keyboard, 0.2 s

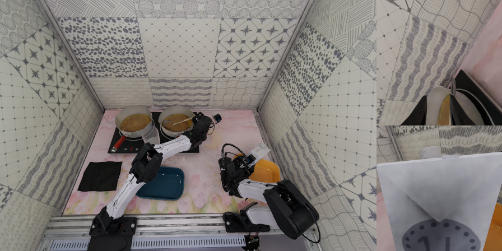R 326 766 394, 77 14 62, 61 12 -79, 50. L 81 711 653, 6 22 97, 42 88 -23, 31. Camera 890, 1 78 63, 100 -1 0

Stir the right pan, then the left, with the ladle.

R> x43 L> x1
